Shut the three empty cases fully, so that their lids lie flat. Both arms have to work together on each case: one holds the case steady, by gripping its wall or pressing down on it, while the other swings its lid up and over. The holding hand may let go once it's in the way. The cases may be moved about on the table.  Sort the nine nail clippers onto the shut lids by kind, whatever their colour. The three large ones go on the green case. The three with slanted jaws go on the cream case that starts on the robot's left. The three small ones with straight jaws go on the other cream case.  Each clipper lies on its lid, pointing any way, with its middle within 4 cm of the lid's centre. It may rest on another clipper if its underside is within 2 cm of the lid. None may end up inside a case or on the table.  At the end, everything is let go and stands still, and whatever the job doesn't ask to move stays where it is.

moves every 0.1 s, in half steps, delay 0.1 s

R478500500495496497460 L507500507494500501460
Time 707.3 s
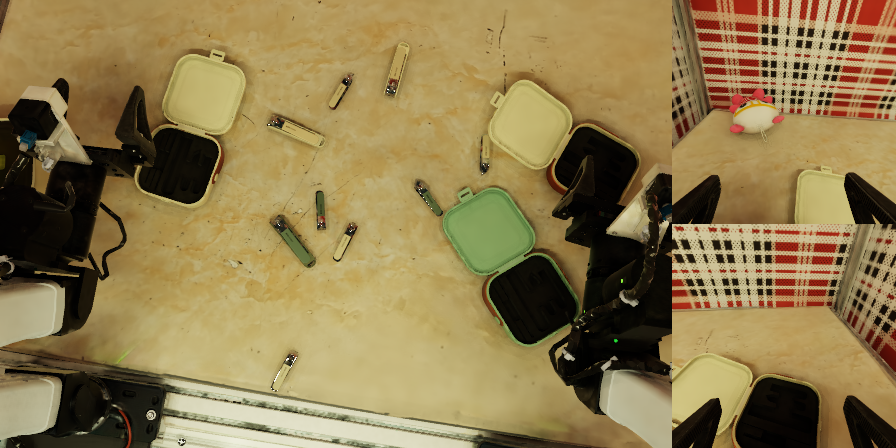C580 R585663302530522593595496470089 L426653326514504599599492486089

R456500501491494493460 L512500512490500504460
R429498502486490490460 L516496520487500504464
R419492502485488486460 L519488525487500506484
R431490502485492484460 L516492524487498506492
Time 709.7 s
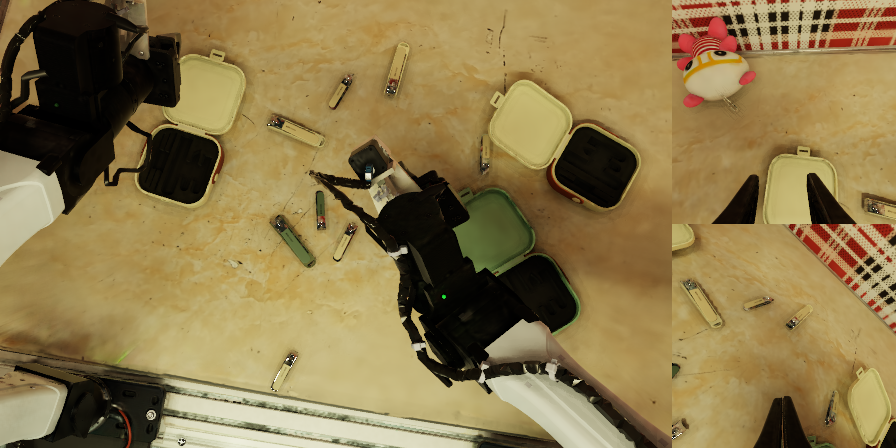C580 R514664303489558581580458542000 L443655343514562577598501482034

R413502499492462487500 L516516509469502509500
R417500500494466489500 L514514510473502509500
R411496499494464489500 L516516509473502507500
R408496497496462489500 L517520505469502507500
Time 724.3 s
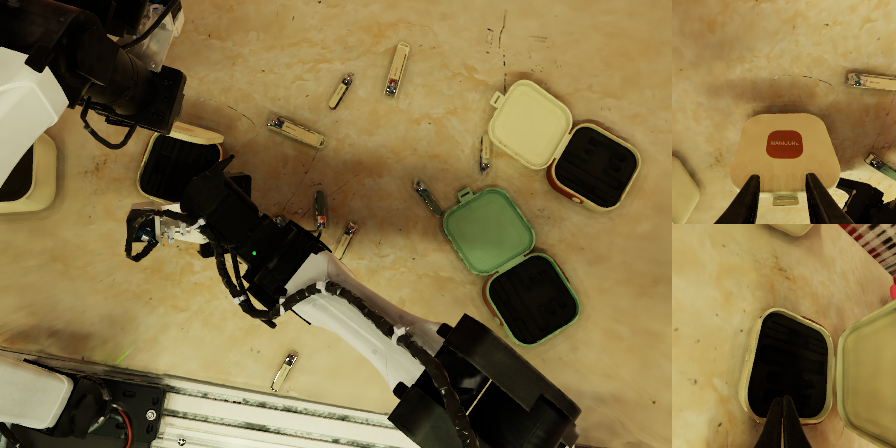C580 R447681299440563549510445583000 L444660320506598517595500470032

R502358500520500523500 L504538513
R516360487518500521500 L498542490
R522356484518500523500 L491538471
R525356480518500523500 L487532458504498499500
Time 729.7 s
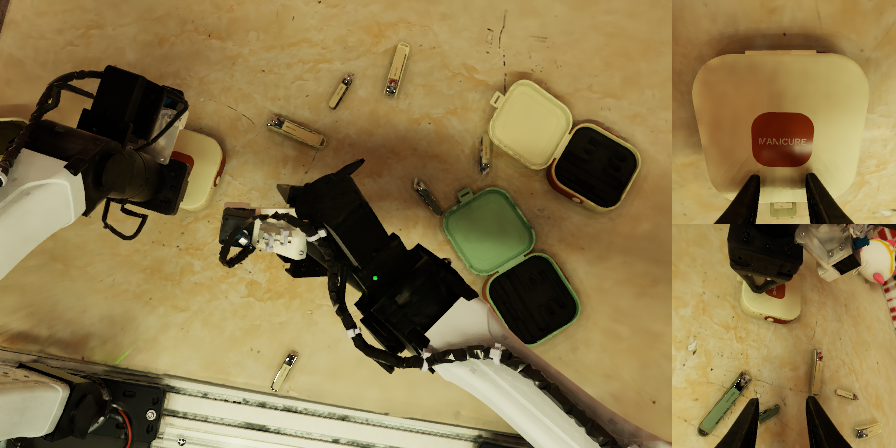C580 R480661291445568549524457587034 L439685302505599514596499470032

R562482497471516499500 L550444485505514495500
R556482497474514500500 L559442480507518493500
R558482496473516498500 L569446478510518490500
R558484494473516498500 L573456477510518488500
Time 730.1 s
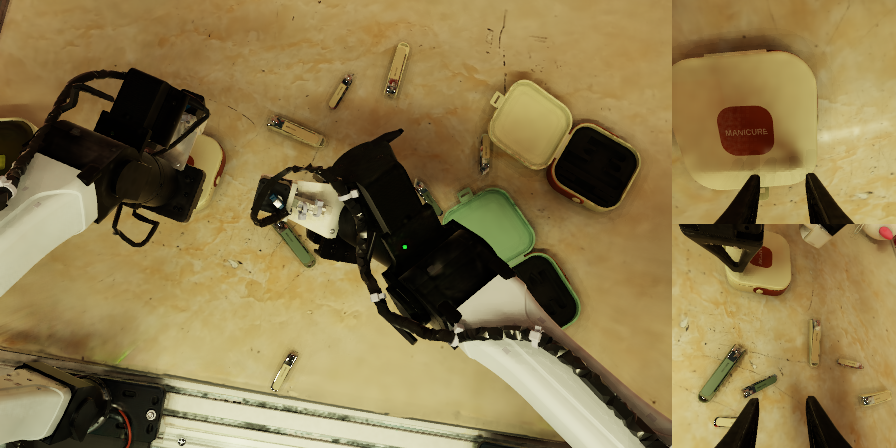C580 R490661294451575544532468589034 L445681299507599514593498463032

R558484494473518498500 L583466474510520488500
R543486491480514499500 L564472481508514488500
R543488491479514497500 L564472485512514486500
R547490490477514498500 L570474484514516485500
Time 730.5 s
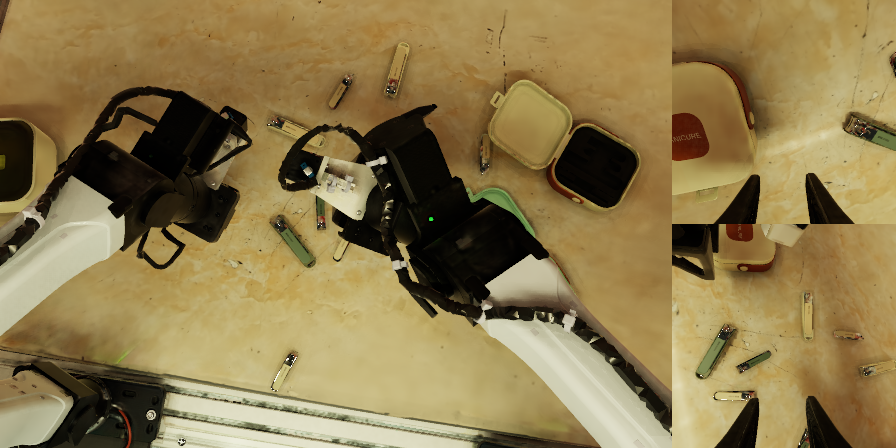C580 R498661295457581540540477589034 L457679294512598514588496452032

R554488495475518496500 L583474478515522483500
R546494494479514497500 L566478483514518487500
R543502491477514496500 L564478485514516485500
R547510488475516494500 L570478484516518485500
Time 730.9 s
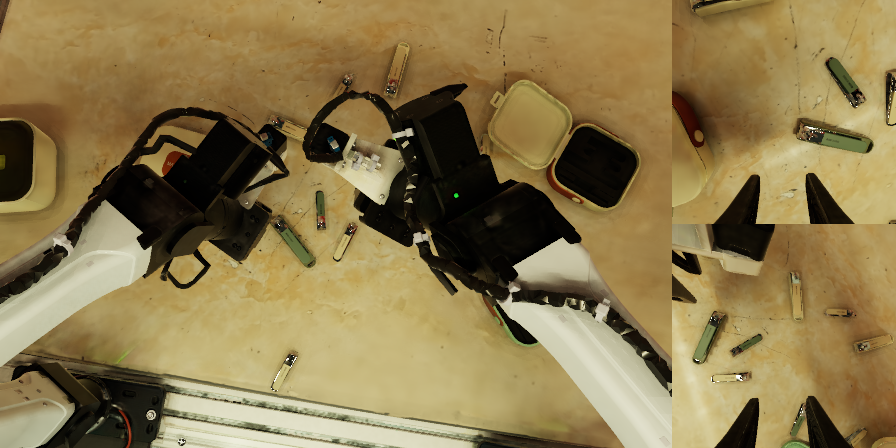C580 R505658297462584537548483586034 L468679290519597517581494442032

R556510495472520493500 L583480478517522483500
R545510492477516494500 L566480483516518485500
R547512492476516492500 L565482487516516487500
R549514490474518492500 L571484488518518487500
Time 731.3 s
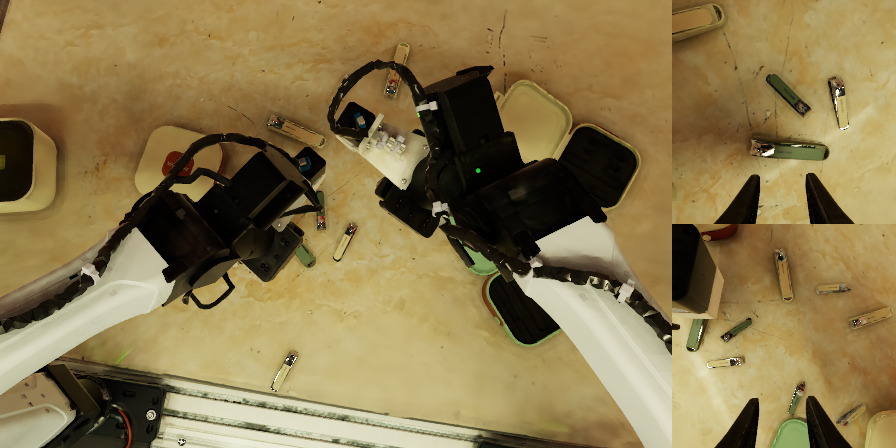C580 R512658299467588533555490583034 L479678285527594519573492433032

R560512496472522491500 L584484482520522486500
R550512494478518492500 L565488489514518489500
R551514491478518490500 L564488493516516489500
R555518489476520488500 L572484494520518486500
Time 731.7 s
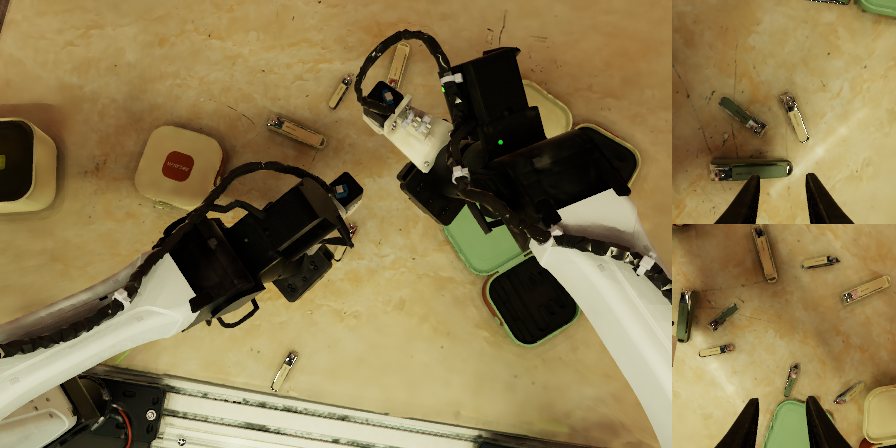C580 R519658300472592528563495578034 L489678280533592520565493424032

R564518495475524486500 L589482487524524486500
R573528498475528484500 L600480481526528483500
R574534493473528482500 L604476488528526483500
R572540492473526482500 L608468494531526480500
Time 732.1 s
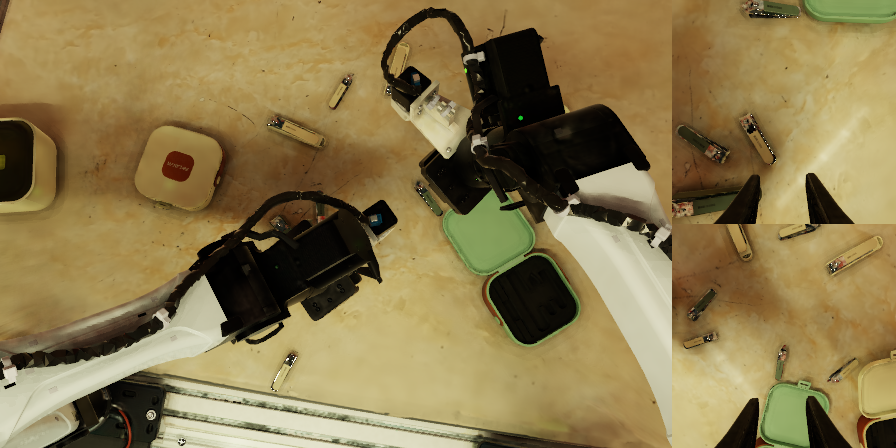C580 R527660302480595522572499570034 L500680275539590521555496416032

R561548492475526484500 L612464493531526479500
R555556489477524484500 L610464491531526479500
R547560488479524483500 L610464489531524479500
R534546488484518487500 L585464498525518481500
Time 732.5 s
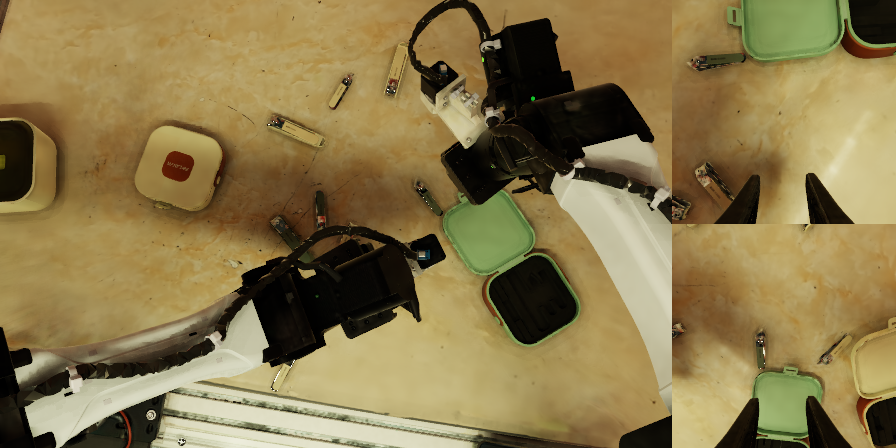C580 R535667304488598515580500560034 L514681271547585524542502409032

R526544487486514490500 L587462497525516481500
R520542486488512490500 L590462495528518483500
R518550487488512490500 L606464488531520480500
R516548485488510492500 L585466490526516483500
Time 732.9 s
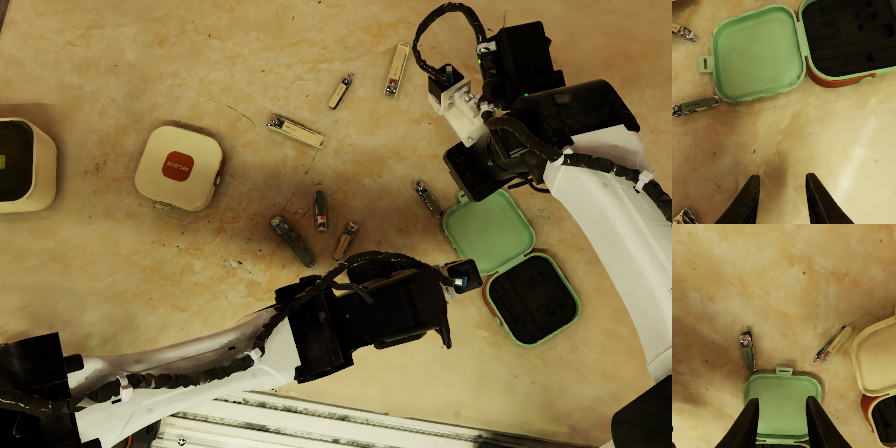C580 R538671304493599512584500554034 L525680267553580527533509406032

R513538482489506494500 L585466490526516483500
R511524482491504495500 L590464493526514483500
R511516484493502495500 L606462488529516481500
R511516484493502495500 L585466490524514484500
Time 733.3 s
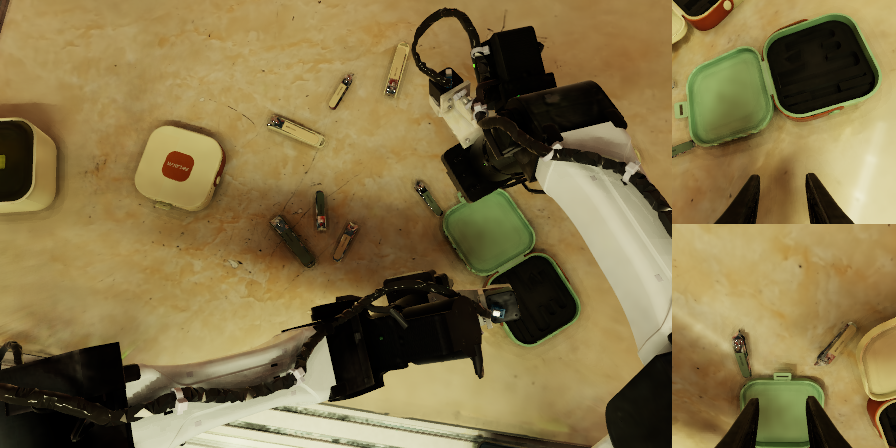C580 R539675304495599510586499552034 L536681264559576529525517405032

R511516482493502495500 L581468486522512486500
R509514484493500497500 L576466491522510486500
R506510489 L578466493522510484500
R505504495 L569470490518508487500
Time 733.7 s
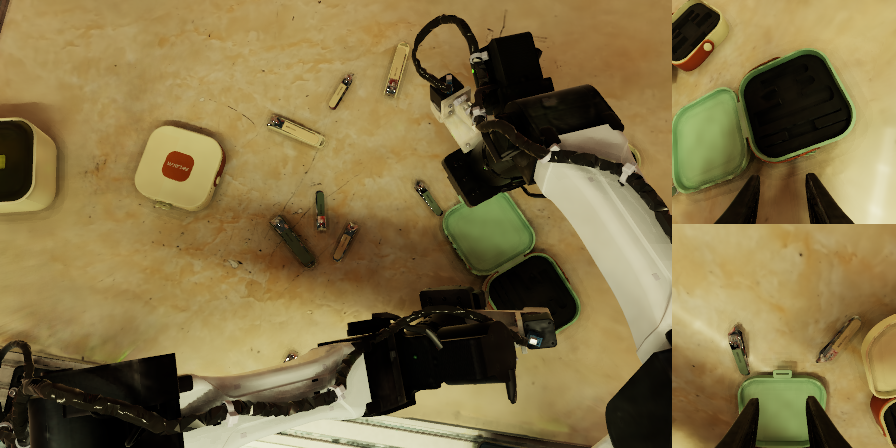C580 R539676303496600508586499551034 L546681260563572530518524405032

R503502495 L556470495516506487500
R501502496 L550472498514504487500
R499502496 L543474501512504490500
L543474501510504490500
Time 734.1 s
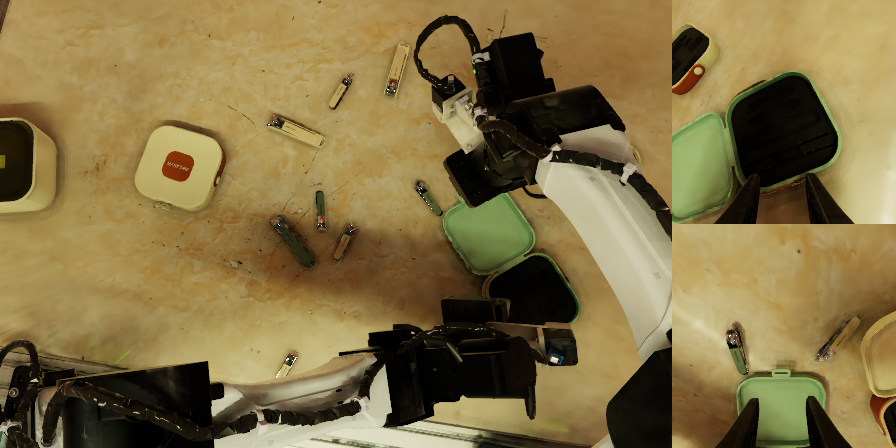C580 R540677302496600508586499551034 L552681258565569531515528405032

L540476499510504490500
L538476500510502488500
L538476498508502488500
L538476498508502488500
